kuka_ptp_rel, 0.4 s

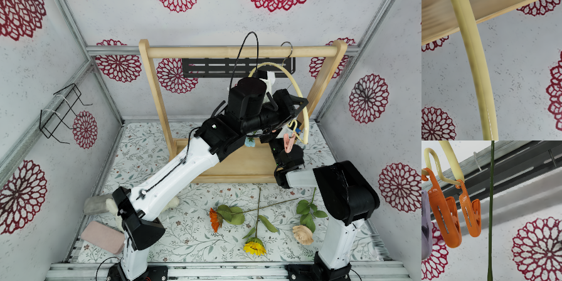R joints 14 114 51 82 -1 25, 498 -175 260, 90 25 36, 38 -84 -38, 1. L joints -51 113 129 -17 15 -68, 323 -176 484, 39 -92 -2, -34 -16 92, 6. Camera -59 59 798, 64 -1 -77, -1 -100 0

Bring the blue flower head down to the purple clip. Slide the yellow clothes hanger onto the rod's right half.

R: GRIP(0.0)
L: PTP_REL {A1 -0.16, A2 -0.05, A3 0.15, A4 -0.17, A5 -0.16, A6 0.00}
L: GRIP(0.0)
